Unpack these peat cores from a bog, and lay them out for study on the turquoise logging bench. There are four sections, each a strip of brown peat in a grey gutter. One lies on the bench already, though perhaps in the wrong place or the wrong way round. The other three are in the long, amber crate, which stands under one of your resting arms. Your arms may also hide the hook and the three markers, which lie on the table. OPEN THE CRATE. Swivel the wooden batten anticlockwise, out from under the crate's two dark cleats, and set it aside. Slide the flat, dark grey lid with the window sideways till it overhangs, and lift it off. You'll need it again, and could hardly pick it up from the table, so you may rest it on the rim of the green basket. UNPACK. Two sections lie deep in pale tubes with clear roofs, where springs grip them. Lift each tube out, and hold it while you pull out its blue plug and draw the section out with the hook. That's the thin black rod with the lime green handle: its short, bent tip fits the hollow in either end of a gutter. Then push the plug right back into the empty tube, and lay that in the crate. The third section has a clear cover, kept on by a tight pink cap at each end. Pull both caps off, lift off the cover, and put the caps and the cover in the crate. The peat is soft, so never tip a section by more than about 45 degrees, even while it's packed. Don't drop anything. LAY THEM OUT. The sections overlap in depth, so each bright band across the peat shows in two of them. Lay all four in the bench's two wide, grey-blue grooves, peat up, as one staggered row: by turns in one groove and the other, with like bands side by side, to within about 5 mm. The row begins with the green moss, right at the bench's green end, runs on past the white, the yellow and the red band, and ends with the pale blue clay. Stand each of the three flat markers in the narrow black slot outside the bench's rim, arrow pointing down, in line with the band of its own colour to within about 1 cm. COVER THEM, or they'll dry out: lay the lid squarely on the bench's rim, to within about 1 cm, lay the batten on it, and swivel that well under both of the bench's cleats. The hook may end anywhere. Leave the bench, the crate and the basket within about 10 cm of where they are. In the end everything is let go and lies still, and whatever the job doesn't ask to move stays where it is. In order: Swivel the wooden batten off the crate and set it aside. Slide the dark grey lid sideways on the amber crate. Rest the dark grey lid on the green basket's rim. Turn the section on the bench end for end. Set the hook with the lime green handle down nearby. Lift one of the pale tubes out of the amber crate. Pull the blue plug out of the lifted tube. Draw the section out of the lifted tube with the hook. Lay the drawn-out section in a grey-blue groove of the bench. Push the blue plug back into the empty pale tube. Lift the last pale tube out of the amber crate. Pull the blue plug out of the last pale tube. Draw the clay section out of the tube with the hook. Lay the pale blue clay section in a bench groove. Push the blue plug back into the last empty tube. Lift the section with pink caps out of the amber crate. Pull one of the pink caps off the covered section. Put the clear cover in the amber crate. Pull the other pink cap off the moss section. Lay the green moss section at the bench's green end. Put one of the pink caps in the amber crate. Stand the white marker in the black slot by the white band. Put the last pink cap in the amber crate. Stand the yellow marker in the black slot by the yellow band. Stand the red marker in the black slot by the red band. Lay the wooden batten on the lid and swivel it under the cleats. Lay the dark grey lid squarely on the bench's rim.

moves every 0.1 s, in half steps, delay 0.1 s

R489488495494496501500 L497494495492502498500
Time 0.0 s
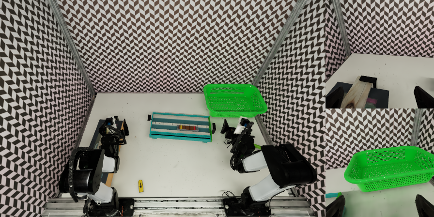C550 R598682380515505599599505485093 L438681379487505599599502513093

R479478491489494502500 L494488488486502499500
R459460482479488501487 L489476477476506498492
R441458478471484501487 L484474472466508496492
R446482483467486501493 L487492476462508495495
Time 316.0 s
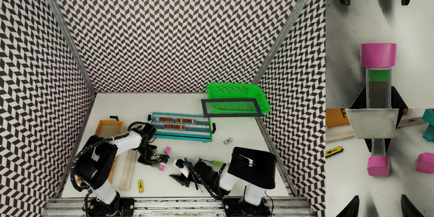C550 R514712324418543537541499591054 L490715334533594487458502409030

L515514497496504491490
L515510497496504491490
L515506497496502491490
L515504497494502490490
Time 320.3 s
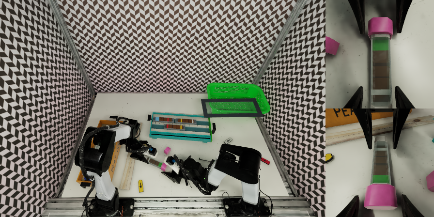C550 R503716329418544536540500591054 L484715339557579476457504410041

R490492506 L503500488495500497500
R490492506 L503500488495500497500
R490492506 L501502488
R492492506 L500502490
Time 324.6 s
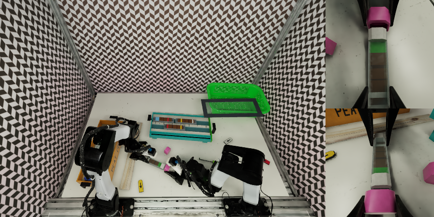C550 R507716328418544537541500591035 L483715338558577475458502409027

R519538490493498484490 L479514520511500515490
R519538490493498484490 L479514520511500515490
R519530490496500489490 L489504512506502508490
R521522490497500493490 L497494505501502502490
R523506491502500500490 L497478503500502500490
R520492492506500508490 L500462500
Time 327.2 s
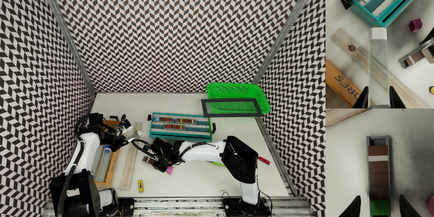C550 R494714334464592514542502591049 L454687352548579537562498422026

R452452520512496519500 L438478547510442502490
R452452520514496520500 L435480549511442505490
R457458517512496517500 L433484548511442505490
R469470509509498512500 L433486548511442505490
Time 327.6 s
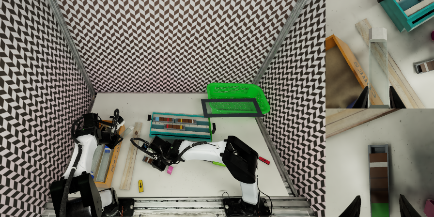C550 R491711335461591516541502591049 L446687357536581547581497442026

R480480506506498510500 L433490548513442505490
R489486504504500507500 L433494550513442505490
R495490503 L449492542513456505490
R500492502 L454498539515458506490
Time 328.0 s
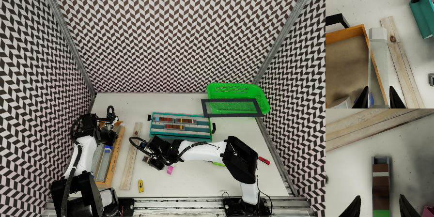C550 R488709336457588519540500592049 L438689360522582554594498465026

R502494500 L458502538515462506490
R504496499 L459506534513464505490
R504496499 L468494533515472508490
R504496499 L476490533515480508490
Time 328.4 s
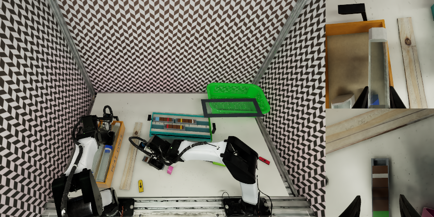C550 R488709336456588519540500592049 L434693362512582556598498482026

R504500499 L481492528515486508490
R505504497 L485496527515490506490
R505508497 L488500524513492505490
R505508497 L490498526513492505490
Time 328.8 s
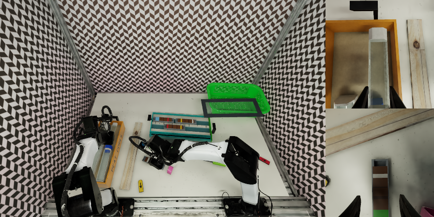C550 R488708336455587519540500592049 L431695363507582557599499489026

R502504499 L490496526515494506490
L490490526515496506490
L492484525515496506490
L492480525515498508490
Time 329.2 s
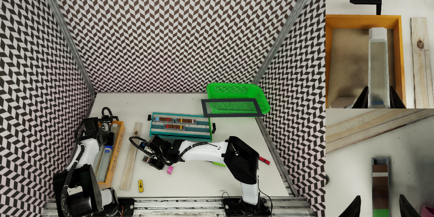C550 R488708336456588519540500592049 L431698363506582557600499491026

L493478523515498508490
L495480521515498508490
L495480521513498505490
L496482518511500505490
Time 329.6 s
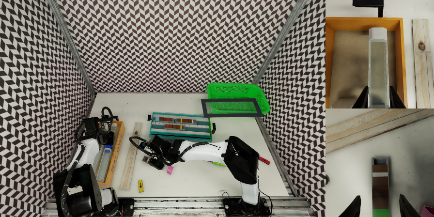C550 R488708336456588519540500592049 L431698364505581558600500491026

L495482513509500504490
L498486510508500502490
L499488506
L501492502
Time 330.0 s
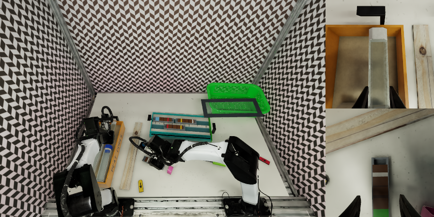C550 R488708336456588519540500592049 L430696366503579561600502492026

L500496500
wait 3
R500512500500498498500 L502514499496502499490
R500524502 L504526499
R500534502 L504540499
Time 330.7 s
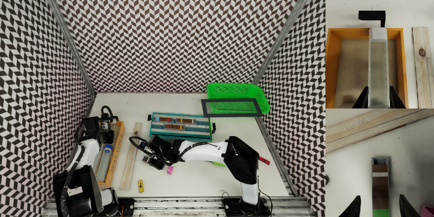C550 R488708336456588519540500592049 L430695366503578562600503492026

R500540502 L504548499
R502548500 L502548500
R504552499 L501536504
R504544499 L501526506
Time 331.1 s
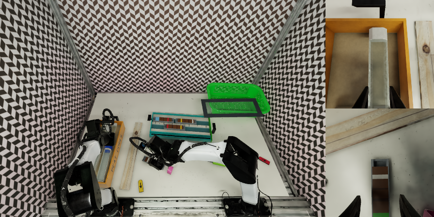C550 R488710336455587520540500592049 L430701366504579561600502492026

R504538499 L501524504
R502536500 L501526502
R504538499 L502530500
R504540499 L502532500
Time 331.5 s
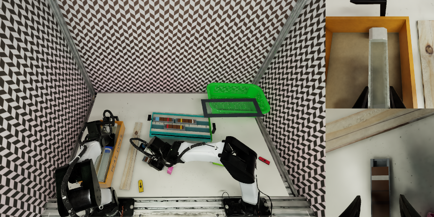C550 R487712337455587520540500592049 L430703366503579562600502492026

R507538497 L502526500
R504534499 L502520500
R506532499 L502514500
R506530499 L502514499
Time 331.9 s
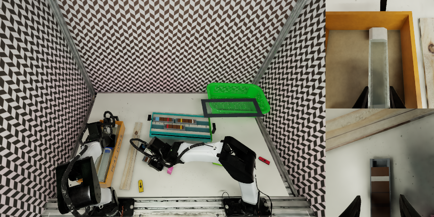C550 R487713337455587520540500592049 L430705366503578562600502492026

R507530497 L503514497
R507530497 L503516497
R507526497 L503514497
R504516499 L503510497
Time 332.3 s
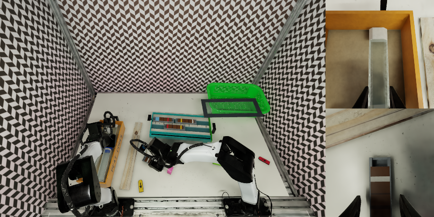C550 R488715336456588519540500592049 L430706366504579561600502492026

R500504502
hold
hold
hold
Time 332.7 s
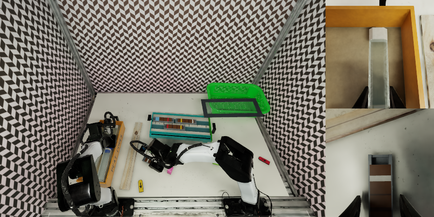C550 R488717336457588519539500592049 L430707366504579561600502491026

hold
R500498502498500500469 L500500500498500500514
R500498502500500502469 L500500500498500500512
R500498500500500502483 L500500500498500500509
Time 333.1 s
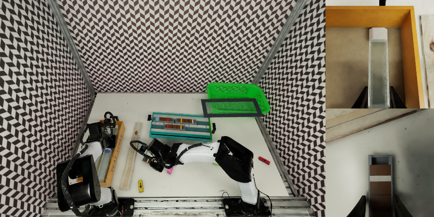C550 R488717336457588519539500592033 L430707366504579561600502491033

R500498500500500500489
R500498500500500500489
R500498500500500500489
R500492500 L500490500
R500484500 L500480502
R500470500 L500468502
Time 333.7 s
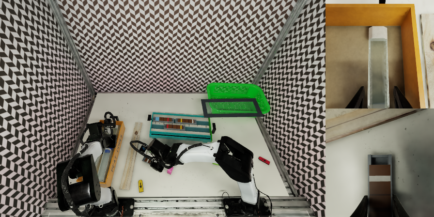C550 R488717336457588519539500592030 L430707366504580560600501491038

R500454500 L499454504
R504446511500498502490 L499434504
R503438521 L500420502
R509422539501494504490 L510434494502508500500
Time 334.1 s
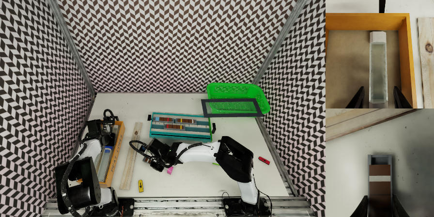C550 R489716336458589518539500592030 L430702366504580559600501491038

R515410557503492505490 L522454485498516501500
R514420546503492505490 L523480481496516501500
R523424540501488504490 L534482477494522501500
R533428536500486502490 L540474479498528501500
